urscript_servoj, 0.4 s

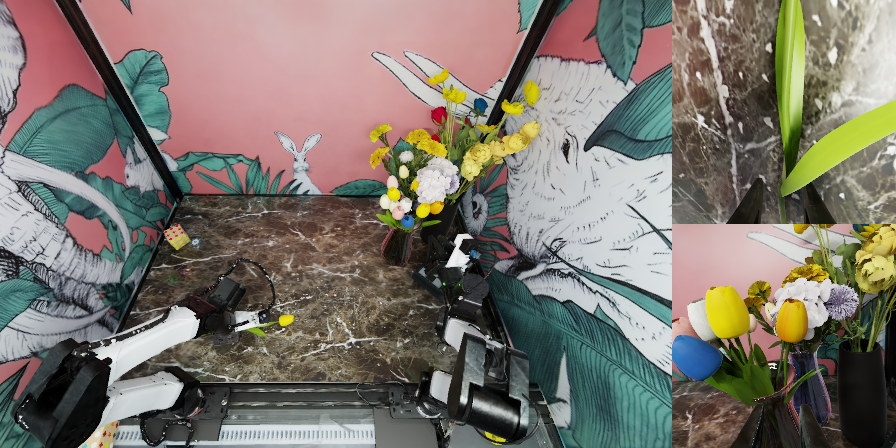R joints -20 72 16 65 -31 18, 353 -340 242, 97 18 13, 21 -95 -23, 25. L joints -26 69 29 -36 -7 53, 190 226 25, 25 -1 -97, -95 -18 -24, 28. Camera -118 -53 882, 63 -2 -77, 0 -100 2
servoj([-0.3424, 1.2636, 0.2826, 1.1354, -0.5342, 0.3147]) # right
rq_move(188) # right
servoj([-0.4597, 1.2106, 0.4977, -0.6300, -0.1197, 0.9227]) # left
rq_move(180) # left

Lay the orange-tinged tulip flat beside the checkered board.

servoj([-0.3170, 1.2763, 0.3016, 1.1199, -0.4908, 0.3147]) # right
rq_move(192) # right
servoj([-0.4670, 1.1867, 0.5242, -0.6882, -0.1208, 0.9155]) # left
rq_move(179) # left
